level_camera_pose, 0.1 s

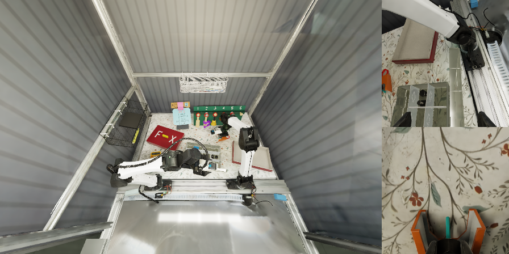R 258 851 546, -16 99 -2, -18 -1 98, 20. L 97 625 200, 81 58 8, -14 32 -94, 62. Camera 897, -1 79 61, 100 2 0
R565713387484599498482499598020 L524656300581558508486532406062

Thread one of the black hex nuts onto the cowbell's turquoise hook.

R563716386482598497482500598000
